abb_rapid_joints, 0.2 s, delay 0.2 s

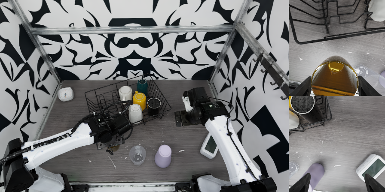R joints 10 70 73 -69 1 1, 266 -261 231, 41 6 -91, 15 -99 1, 94. L joints -57 86 73 -69 -17 -70, 197 95 159, 30 6 -95, 24 -97 1, 72. Camera -121 -56 889, 63 -1 -78, -1 -100 0
T_ROB_R: MoveAbsJ [10.3,69.5,72.9,-69.4,0.8,0.6], vmax, fine, tool0;
T_ROB_R: g_MoveTo 93.5;
T_ROB_L: MoveAbsJ [-57.4,86.1,72.7,-68.6,-16.9,-69.8], vmax, fine, tool0;
T_ROB_L: g_MoveTo 72.2;

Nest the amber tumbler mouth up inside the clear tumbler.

T_ROB_R: MoveAbsJ [10.4,69.3,73.2,-69.8,0.4,0.3], vmax, fine, tool0;
T_ROB_R: g_MoveTo 94.4;
T_ROB_L: MoveAbsJ [-64.4,91.6,87.0,-78.0,-18.7,-71.6], vmax, fine, tool0;
T_ROB_L: g_MoveTo 31.6;
